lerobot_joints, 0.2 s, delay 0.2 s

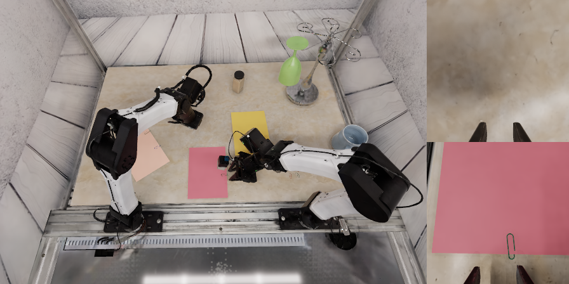R joints 44 82 35 -17 -28 -41, 158 -47 38, -4 59 -80, 100 2 -3, 34. L joints -29 111 79 -41 -1 -1, 375 103 57, 27 -11 -96, -46 -89 -4, 22. Camera -122 9 825, 47 1 -88, -1 -100 -2
{"right_j1.pos": 43.7, "right_j2.pos": 82.3, "right_j3.pos": 34.5, "right_j4.pos": -17.4, "right_j5.pos": -27.9, "right_j6.pos": -40.7, "right_grip.pos": 35, "left_j1.pos": -29.4, "left_j2.pos": 110.6, "left_j3.pos": 79.3, "left_j4.pos": -41.4, "left_j5.pos": -1.4, "left_j6.pos": -0.9, "left_grip.pos": 23}

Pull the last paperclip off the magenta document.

{"right_j1.pos": 45.6, "right_j2.pos": 84.8, "right_j3.pos": 36.1, "right_j4.pos": -14.2, "right_j5.pos": -26.2, "right_j6.pos": -38.4, "right_grip.pos": 36, "left_j1.pos": -28.7, "left_j2.pos": 110.6, "left_j3.pos": 80.8, "left_j4.pos": -40.9, "left_j5.pos": 0.0, "left_j6.pos": -0.2, "left_grip.pos": 23}
